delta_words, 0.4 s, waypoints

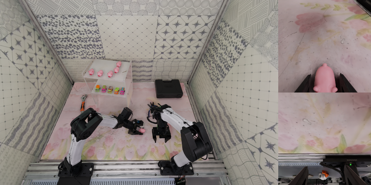R 142 814 264, 1 92 -38, 100 0 1, 62. L 23 890 362, 83 54 -17, -20 1 -98, 49. Camera 903, 0 77 63, 100 -1 0

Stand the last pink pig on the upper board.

R tipaway 0 open 1 L right 1 away 1 ccw 1 close 14
